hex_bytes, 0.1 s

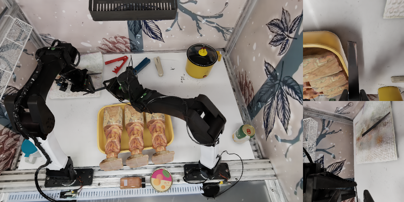R -195 683 481, -76 36 55, 42 91 -1, 24. L -273 713 472, 40 92 -1, -1 1 100, 12. Camera 883, 1 86 50, 100 -1 0

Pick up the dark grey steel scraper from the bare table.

800804802800800800BD88008008007F97FA7FEFFF
